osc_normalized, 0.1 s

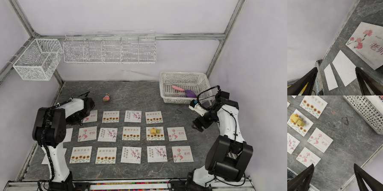R 299 -376 142, 25 22 -94, 64 -76 -1, 91. L 332 404 80, -9 83 -55, 50 -44 -75, 91. Camera -109 -56 883, 63 -2 -78, -2 -100 1

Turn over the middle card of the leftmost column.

[0.000, 0.000, 0.000, 0.000, 0.000, 0.000, -1.00, -0.043, -0.011, -0.017, 0.014, -0.243, 0.175, -1.00]
